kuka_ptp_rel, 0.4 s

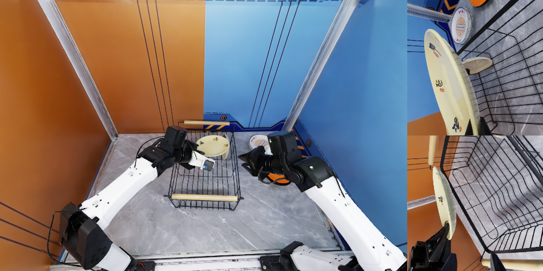R joints 23 69 80 -53 -13 81, 285 -138 325, 58 50 -64, -51 -39 -77, 29. L joints -33 90 85 -33 16 87, 355 17 284, 48 -64 -60, -55 31 -77, 5. Camera -99 34 852, 70 -4 -71, -4 -100 1

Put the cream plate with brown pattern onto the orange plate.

R: PTP_REL {A1 2.38, A2 2.93, A3 0.98, A4 1.84, A5 -1.09, A6 -0.79}
R: GRIP(29.8)
L: PTP_REL {A1 0.29, A2 -1.37, A3 0.06, A4 -2.55, A5 0.54, A6 7.88}
L: GRIP(0.1)
